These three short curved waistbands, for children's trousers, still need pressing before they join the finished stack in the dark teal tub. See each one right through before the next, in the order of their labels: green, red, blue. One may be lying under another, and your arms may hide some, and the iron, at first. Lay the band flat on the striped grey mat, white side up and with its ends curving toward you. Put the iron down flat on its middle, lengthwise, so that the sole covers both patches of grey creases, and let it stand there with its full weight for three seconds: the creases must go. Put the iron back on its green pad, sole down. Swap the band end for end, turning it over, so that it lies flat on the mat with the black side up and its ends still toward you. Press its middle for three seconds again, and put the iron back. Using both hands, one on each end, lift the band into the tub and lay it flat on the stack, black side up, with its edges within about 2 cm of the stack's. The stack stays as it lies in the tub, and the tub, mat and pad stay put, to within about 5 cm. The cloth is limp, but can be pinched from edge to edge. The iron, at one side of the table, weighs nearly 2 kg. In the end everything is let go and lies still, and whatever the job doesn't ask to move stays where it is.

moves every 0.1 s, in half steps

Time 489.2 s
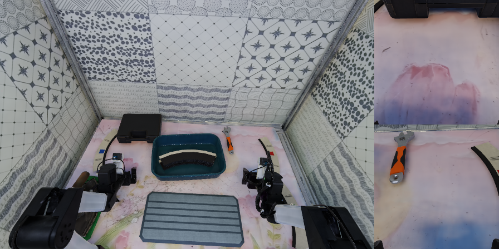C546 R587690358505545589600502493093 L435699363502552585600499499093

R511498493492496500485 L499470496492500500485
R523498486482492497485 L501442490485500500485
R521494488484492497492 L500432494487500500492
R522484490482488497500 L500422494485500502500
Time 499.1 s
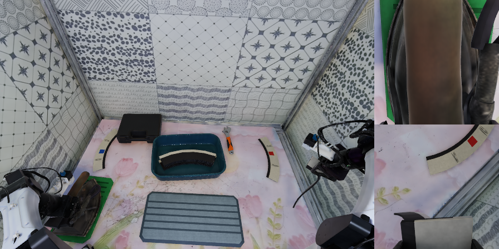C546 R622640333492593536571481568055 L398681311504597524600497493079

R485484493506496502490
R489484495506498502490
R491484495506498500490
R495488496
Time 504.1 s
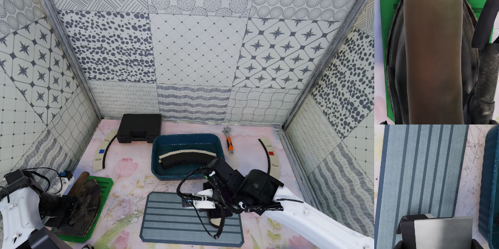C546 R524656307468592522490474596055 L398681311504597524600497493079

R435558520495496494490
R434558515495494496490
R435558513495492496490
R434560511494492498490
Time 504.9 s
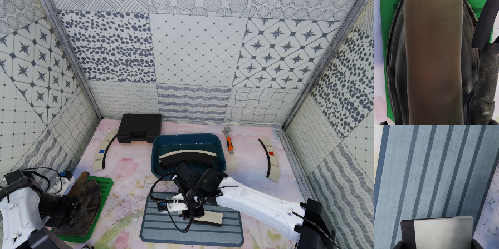C546 R506677310476597508481487597055 L398681311504597524600497493079

R439566506492488498490
R442568505493488496490
R442570505493486496490
R445568502493486496490
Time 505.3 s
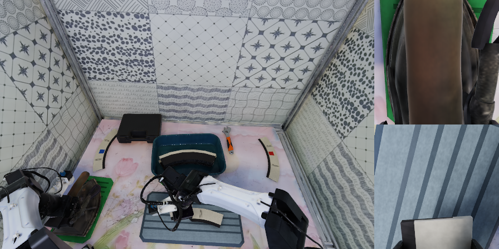C546 R497689311479598500475494597055 L398681311504597524600497493079

R454562500493488496490
R463552499493488496490
R474532496496492499490
R478528495496492499490
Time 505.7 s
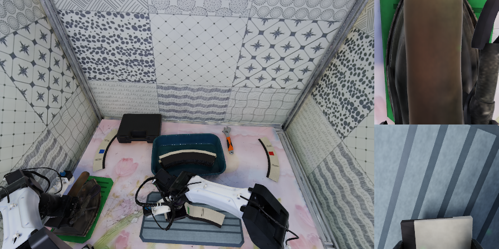C546 R492696312481598497472498596055 L398681311504597524600497493079

R482526492497492497490
R479530493495492496490
R483532493495492496490
R486528491495492496490
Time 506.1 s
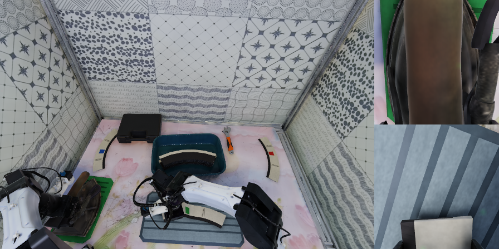C546 R490699312481598495471499596055 L398681311504597524600497493079

R488526490497492497490
R486524491497492497490
R488524490497492495490
R490520491497494497490
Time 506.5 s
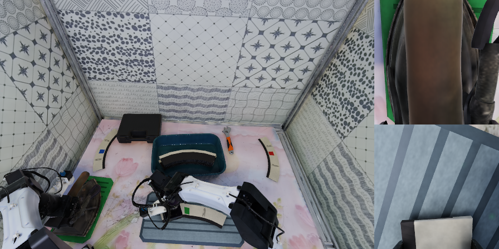C546 R489701312482598494470500595055 L398681311504597524600497493079

R495516490497494497490
R497514489497496497490
R499512489497496497490
R499514489497496495490
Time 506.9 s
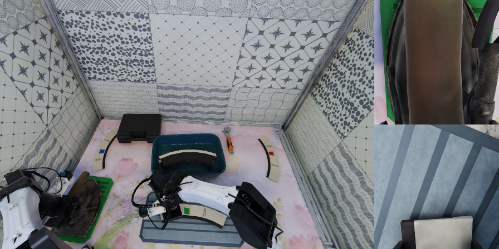C546 R488702312482598493469501595055 L398681311504597524600497493079

R499514489497496495490
R499512491
R500506492
hold
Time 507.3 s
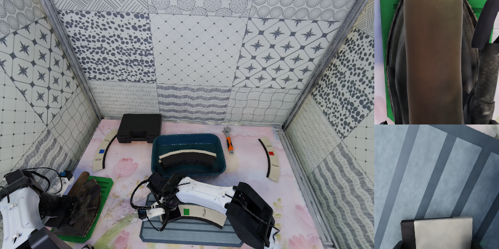C546 R487703311483598492467502595055 L398681311504597524600497493079

hold
hold
hold
hold
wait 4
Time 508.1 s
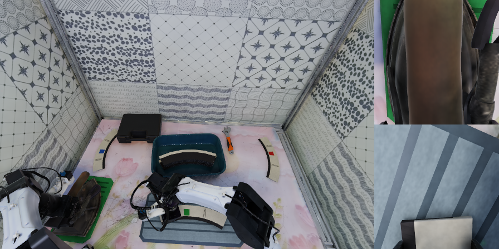C546 R488703311484598492467502594055 L398681311504597524600497493079

R499500502500500500525 L499500504500502500460
R499500502500500500525 L498500506500502500460
R499500502502500501517 L498500506500502500460
R502502501 L496500505500500500460
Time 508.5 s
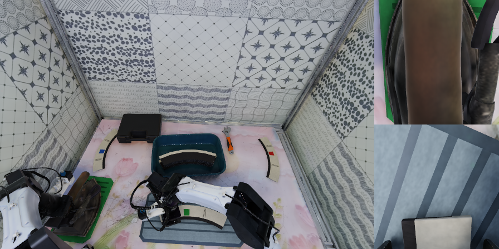C546 R487703311483598492467502594079 L398682311505597524600497493033

R506474502 L496500505500500500468
R510444501 L496498505500500500468
R510436503 L496498505500500500468
R532428504502508507500 L496500505
